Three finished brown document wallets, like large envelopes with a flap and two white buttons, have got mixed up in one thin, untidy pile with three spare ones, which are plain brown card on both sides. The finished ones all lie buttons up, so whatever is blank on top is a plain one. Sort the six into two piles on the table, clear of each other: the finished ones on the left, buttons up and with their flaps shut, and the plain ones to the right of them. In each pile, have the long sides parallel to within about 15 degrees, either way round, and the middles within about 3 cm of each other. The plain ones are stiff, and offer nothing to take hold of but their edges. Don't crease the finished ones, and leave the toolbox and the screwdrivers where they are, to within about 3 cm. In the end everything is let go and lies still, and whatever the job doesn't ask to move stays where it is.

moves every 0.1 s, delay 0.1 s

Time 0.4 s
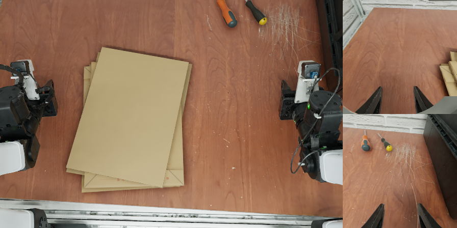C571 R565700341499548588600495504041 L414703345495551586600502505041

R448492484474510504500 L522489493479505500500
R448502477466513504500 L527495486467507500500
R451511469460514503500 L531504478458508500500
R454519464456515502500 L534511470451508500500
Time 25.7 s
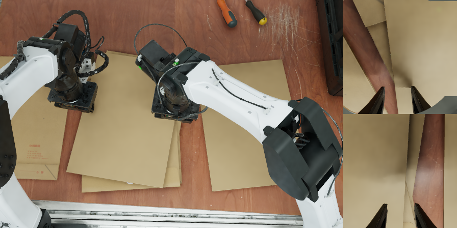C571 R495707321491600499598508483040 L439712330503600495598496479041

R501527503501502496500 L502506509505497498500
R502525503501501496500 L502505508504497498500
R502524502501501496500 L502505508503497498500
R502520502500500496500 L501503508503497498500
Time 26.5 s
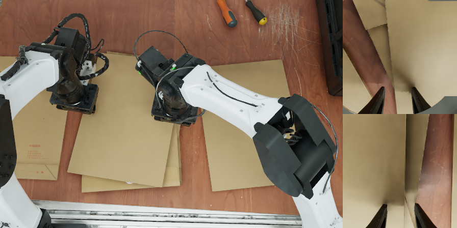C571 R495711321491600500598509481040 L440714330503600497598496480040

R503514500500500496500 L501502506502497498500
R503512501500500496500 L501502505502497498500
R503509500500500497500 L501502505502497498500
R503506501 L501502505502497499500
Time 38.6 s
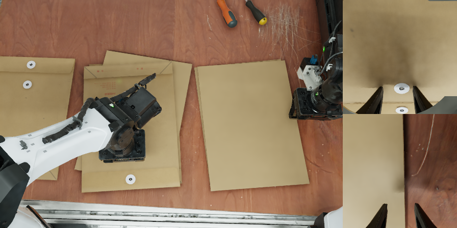C571 R573711322483599499599517503040 L468715300498600500600502505046

L504508500
L504507500
L503506499
L503506499
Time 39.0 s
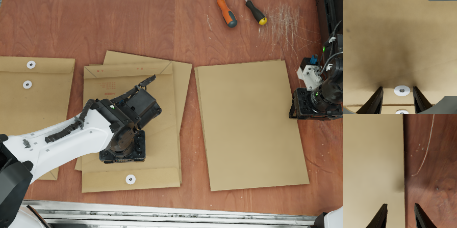C571 R573711322483599499599517503040 L468715300498600500600502505046

L503506499
L503506499
L503506499
L503506499
L505506498499500500463
L507507497500500500463
L505506497499500501481
L503505496499499501487
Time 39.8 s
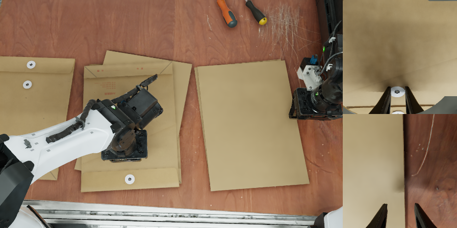C571 R573711322483599499599517503040 L469715301500600501600500504022

L503497497498500500487
L502490497498500500487
L502471500
L502453502
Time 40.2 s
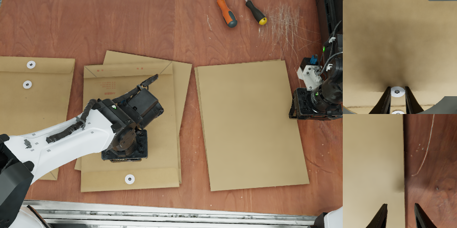C571 R573711322483599499599517503040 L469714301499600501600501504022

L500437505
L496428504
L487437499
L480449494497500501490
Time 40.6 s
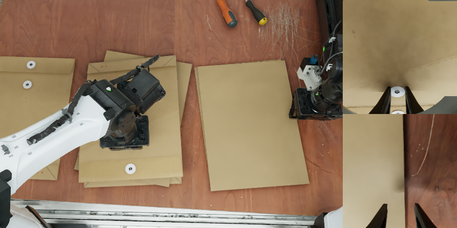C571 R573711322483599499599517503040 L471696305501600503600499505022

L482469490496501502490
L489481490497501502490
L496488493
L500489496
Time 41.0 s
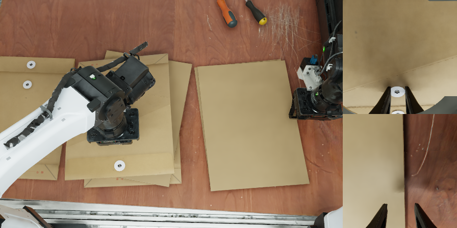C571 R573711322483599499599517503040 L466691303497600499600503505022

L501489499
L502489500
L502490500
L501492499
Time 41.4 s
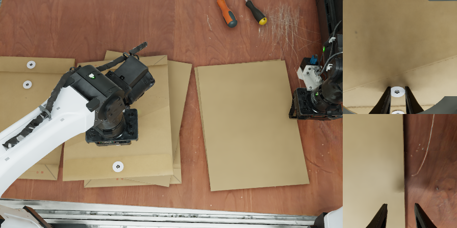C571 R573711322483599499599517503040 L466689303498600500600502505022

L501496499
hold
hold
hold
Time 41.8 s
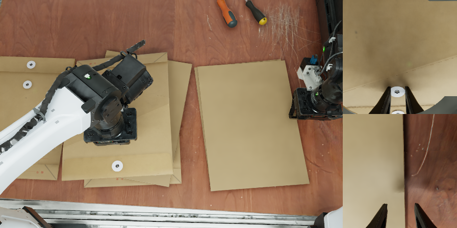C571 R573711322483599499599517503040 L466688303498600500600502505022

L492501501
L484501502
L461501502499502499490
L440502502499503500490
L422504502499506501490
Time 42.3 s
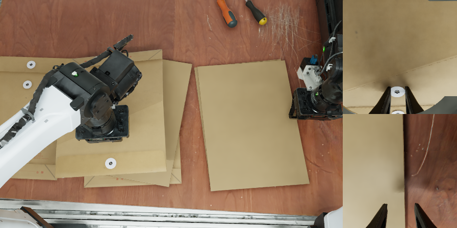C571 R573711322483599499599517503040 L456687305500600501600500507022

L416504501499509501490
L413505501498512501490
L413506500497515501490
L415509500497517501490
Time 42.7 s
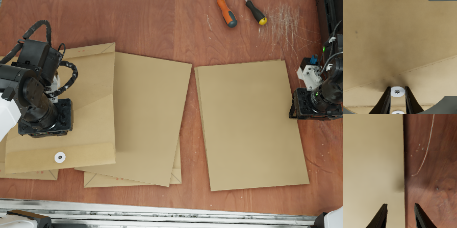C571 R573711322483599499599517503040 L427686309500600502600500508022

L417511500497518500490
L429528500497517500490
L439543503498515500490
L461558503500513500490
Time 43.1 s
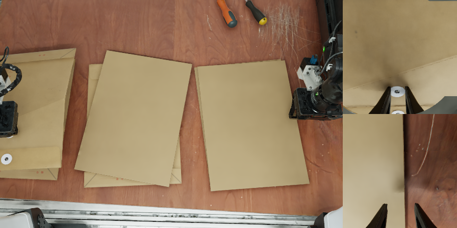C571 R573711322483599499599517503040 L401691308499600499600501502022

L478568500501511500490
L490562501502508500490
L493551505504505501490
L493536508505502502490
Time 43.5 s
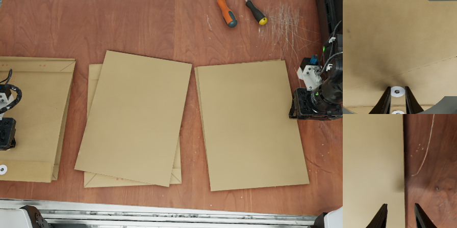C571 R573711322483599499599517503040 L397709306501600496600499493022

L495528506504501502490
L496520504502500501524
L498515501501500500524
L499512498500499499518
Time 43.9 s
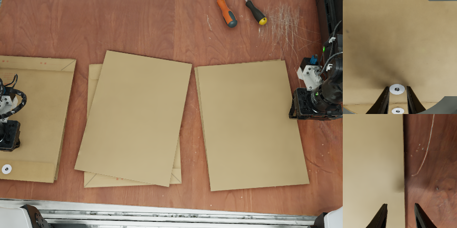C571 R573711322483599499599517503040 L396713308499600501600501491044

L500511496
L501511494
L502511494
L502509495
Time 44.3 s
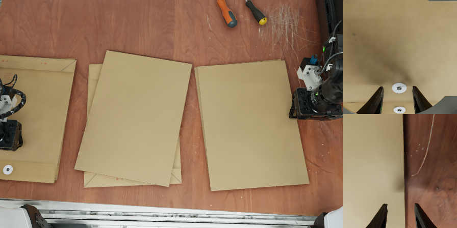C571 R573711322483599499599517503040 L395714308499600501600501492045

L502505498
L501502500
hold
hold
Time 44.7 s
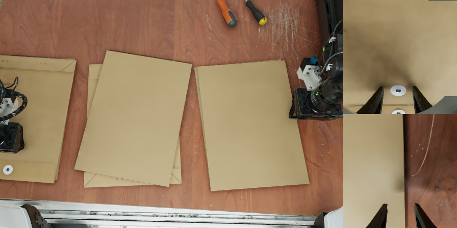C571 R573711322483599499599517503040 L395716307499600500600501492045

hold
hold
hold
R500492500 L500494499499500500495
R500483500 L500487499499500500495
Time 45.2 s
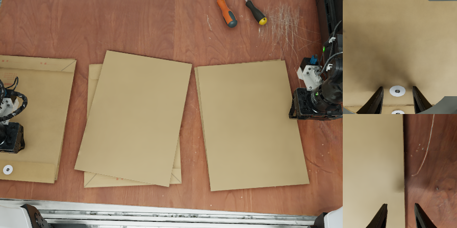C571 R573711322483599499599517503040 L396716307500600500600500492043

R491478500 L504475502
R482474502501501500500 L506463506500501500500
R460477502503503499500 L520463516502502501500
R442481501503506498500 L534470521502502500500
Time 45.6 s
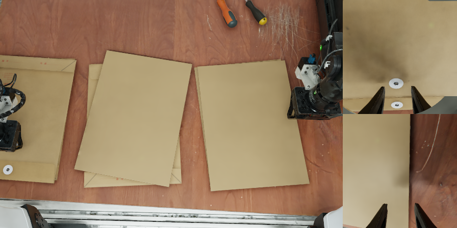C571 R569708322483599496599517503040 L397710309500600499600500491041

R428484501503509497500 L550482526500503499500
R424488503503513496500 L556489529499501498500
R423488508504516496500 L558492534500500498500
R423491510503518496500 L559495535499498497500
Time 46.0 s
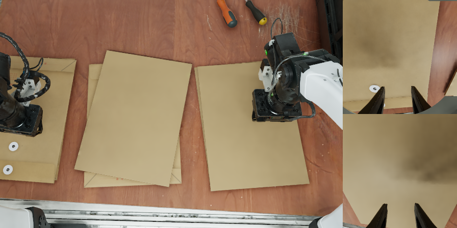C571 R543706320487599496599513502040 L415706318501600499598498481041

R424495509502519495500 L557495536500497497500
R424496507502519495500 L557494536500497498500
R429495506502518495500 L551495532500497498500
R434494504501516495500 L547497528500497499500
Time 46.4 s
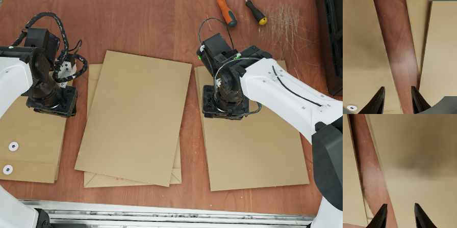C571 R515706322490599499599510492040 L434707329504600499597496478041

R451503503501514496500 L534506520500497499500
R464512502501511496500 L524515514500497500500
R484520500500509496500 L514519509500497500500
R492521503501506497500 L508518509502497500500
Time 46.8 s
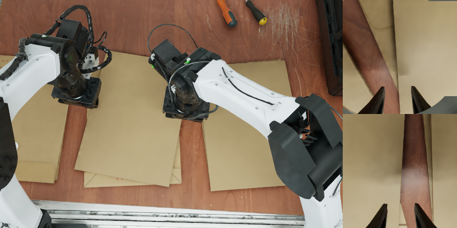C571 R500711321493600498598506484040 L443711332505600496598495479041

R497516506502505499500 L505515508502498500500
R498513507503503500500 L503514505
R500512506503502500500 L503513504
R500511505 L503511502
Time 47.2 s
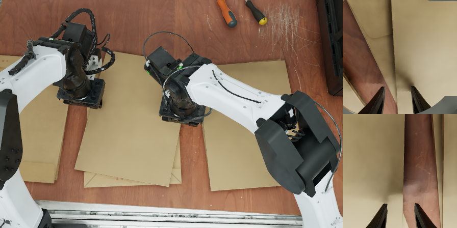C571 R500715321494600498598506481040 L444716334505600498598494480041

R500507504 L503507502
R500504505 L503506502
R500503505 L502506501
R500503504 L502505500
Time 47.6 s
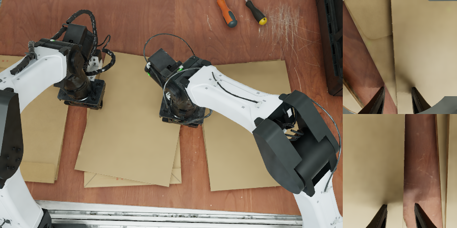C571 R500716322493600499598506480040 L444716334505600498598494480041

R500503504 L502506500
R501503504 L502505500
R501503504 L502505500
R501502504 L502505500
R501502503 L502505500
R501502503 L502505500
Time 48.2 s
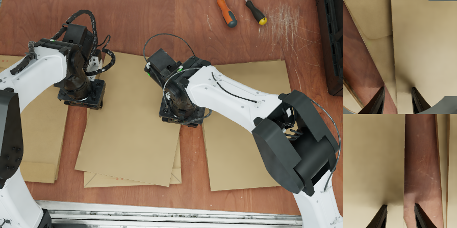C571 R500717322494600499598506480040 L444716334505600498598494480041

R501501502 L502505500
R501501502 L502505500
L502505500
L502505500
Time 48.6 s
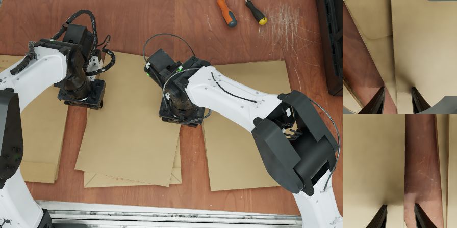C571 R500717322494600500598506480040 L444716334505600498598494480041

L502505500
L502505500
R492500500 L508503497500500500500
R485500501500500502500 L514500495499500499500
R477497504502499505500 L522500494499501497500
R469496507503499509500 L529500493499502494500
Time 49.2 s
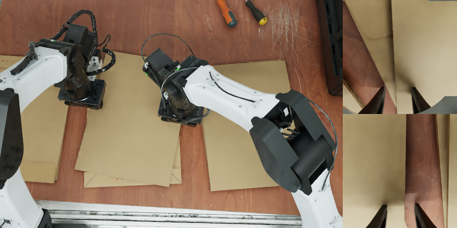C571 R499717323496600500598504479040 L444716334505600498598495481040

R462491509505498515500 L533498493499503490500
R456487510506497520500 L534497494498503485500
R463482507505497522500 L529493494497502482500
R468478506505497524500 L523490494497502481500
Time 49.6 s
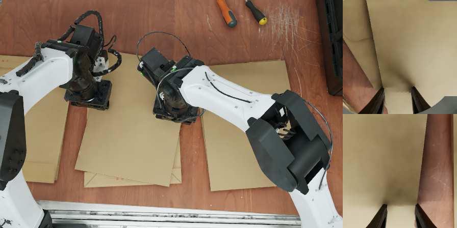C571 R496717325493600504598508480040 L448716333508600498598492480040

R469467505506496530500 L522481494495502476500
R470457505506495533500 L521473493495503473500
R470439504505495529500 L521458493496503476500
R469422504505494524500 L521444495498504482500
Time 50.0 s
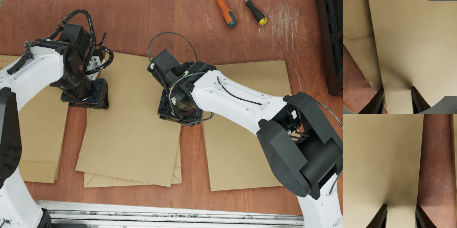C571 R497715325480598506595520478040 L448714332523597492596476483040

R469427504505494520500 L520448498501504487500
R469439502505494519500 L520458497502504489500
R470452500504494518500 L521472493500503489500
R469459500504494518500 L521479492499503490500
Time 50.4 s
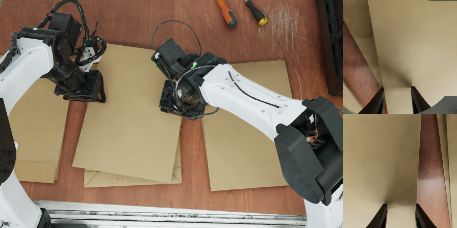C571 R497707326478597508595523478040 L448706333525596493595474483040

R469460500504494518500 L521480494500503490500
R469460501504494518500 L520480496500503490500
R469462501504494518500 L520481497501503490500
R470467502503494517500 L520484498501503490500
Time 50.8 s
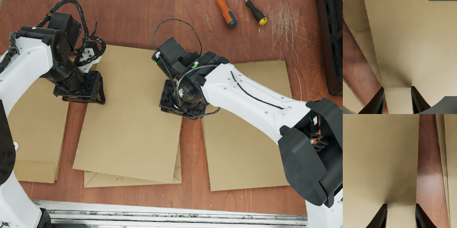C571 R497704325477597508595524479040 L448704332526596492595473483040

R469474502502495516500 L520488497500503490500
R469477502502495516500 L520489498500503490500
R470477502502495516500 L520489498500502490500
R470478502502495516500 L520490498500502490500
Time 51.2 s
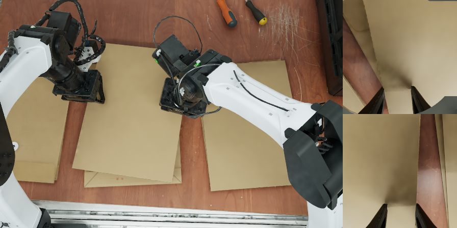C571 R497703325477597509595524480040 L448703332525596492595473482040

R470478502502495516500 L520490498501502490500
R477478501502495516500 L527489498501502490500
R484478501502495516500 L534489498501502490500
R503479500502495515500 L553489497501502490500
R519482498501494515500 L568488497502501490500
R537486498501492514500 L585488497503498489500
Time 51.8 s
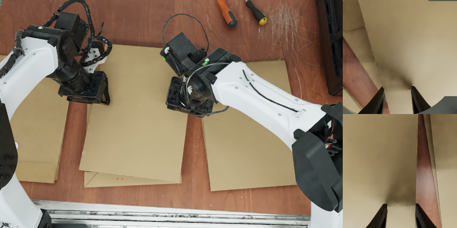C571 R505701325477597508595524480040 L456703330525596491594474480040

R545489499502489514500 L594488499504495489500
R551492498502486514500 L599489500504492488500
R553495496501484513500 L601490503504489488500
R553497492499483513500 L602493505504488488500
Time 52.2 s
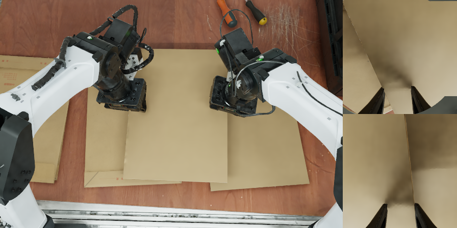C571 R530701326476597509595525482040 L481701324526596492594473481040

R553499488498482512500 L603494507504487488500
R553501480495483512500 L603494509505488489500
R553502473493483512500 L603493512506488489500
R540514469492485513500 L590505515507490489500
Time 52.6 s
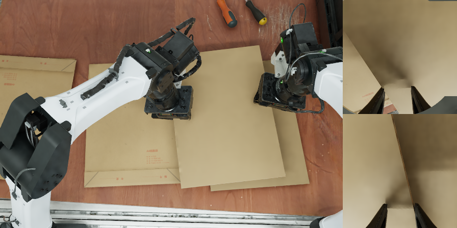C571 R557701328477597511596524488040 L508701319528596492595471488040

R527525466490487513500 L577516516508491490500
R503534466490488514500 L553526519508493491500
R488537471490490514500 L539529525509494491500
R479534474490493514500 L529521528511495490500
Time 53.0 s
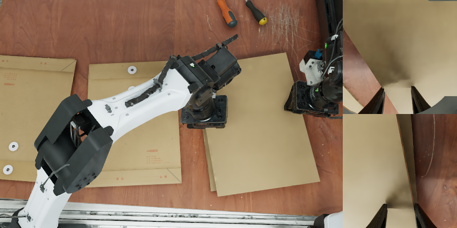C571 R570709325477597509597524495040 L521710316528595490596471493040

R476527476491495515500 L526515529512496489500
R481518476491497512500 L517511527511496492500
R486512477490499509500 L509511526510496496500
R495508478489498505500 L497510523508493502500
